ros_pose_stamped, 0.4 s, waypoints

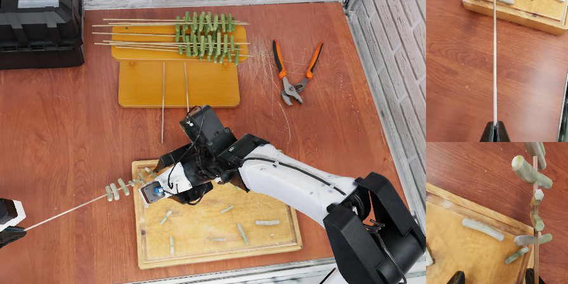R 258 0 71, 2 61 -79, 83 43 35, 50. L 154 266 103, 29 -64 -72, -90 -43 2, 1. Camera -4 -5 872, 40 -11 -91, -5 -99 10
right_pose: {position: {x: 0.2583, y: 0.0002, z: 0.0714}, orientation: {x: -0.451, y: -0.833, z: -0.287, w: 0.145}}
right_gripper: {position: 0.0500}
left_pose: {position: {x: 0.1539, y: 0.2664, z: 0.1030}, orientation: {x: 0.784, y: -0.494, z: 0.314, w: 0.208}}
left_gripper: {position: 0.0008}

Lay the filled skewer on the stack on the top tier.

right_pose: {position: {x: 0.2699, y: 0.0193, z: 0.0974}, orientation: {x: -0.328, y: -0.804, z: -0.480, w: 0.124}}
right_gripper: {position: 0.0503}
left_pose: {position: {x: 0.1571, y: 0.2671, z: 0.1040}, orientation: {x: 0.785, y: -0.490, z: 0.320, w: 0.202}}
left_gripper: {position: 0.0000}
